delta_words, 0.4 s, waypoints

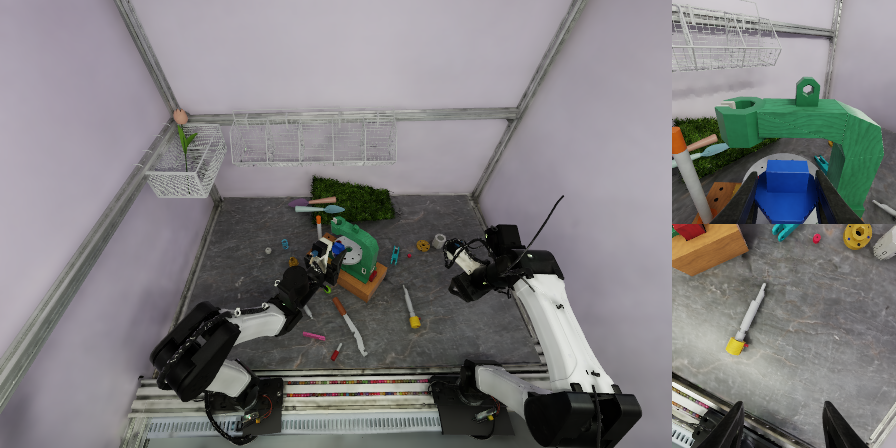R 336 688 342, -18 94 29, 86 1 52, 53. L 2 672 446, 58 -1 81, 81 -1 -58, 37. Camera 888, 0 78 63, 100 0 0

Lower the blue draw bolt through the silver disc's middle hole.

R right 0 tipaway 0 close 1 L right 10 down 7 away 16 tipaway 1 close 6
